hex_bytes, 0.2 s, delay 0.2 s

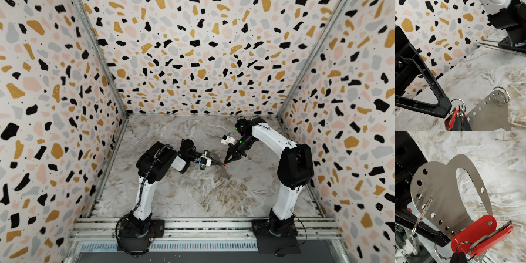R 167 722 417, -58 74 -34, 72 66 22, 2. L 131 735 407, 95 0 -31, -26 55 -79, 2. Camera 874, 2 76 64, 100 -3 0

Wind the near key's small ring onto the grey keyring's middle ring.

8008008007F87F37FFFFF8007FB7FD800800800FFF
